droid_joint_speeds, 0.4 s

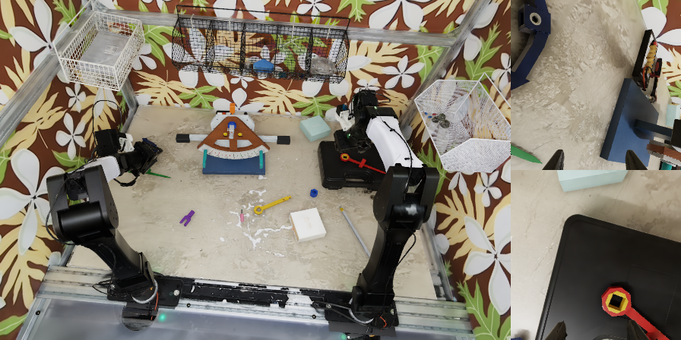R joints 3 117 107 -57 -2 -16, 486 -268 138, 37 6 -93, 32 -95 7, 45. L joints 23 96 54 -7 38 -37, 411 367 96, 70 -37 -61, 38 -54 75, 46. Camera -158 2 876, 57 2 -82, 8 -100 3

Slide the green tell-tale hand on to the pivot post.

[-0.13, 0.31, 0.52, -0.39, -0.01, -0.20, 0.51, 0.00, 0.27, 0.59, -0.79, -0.54, 0.41, 0.51]
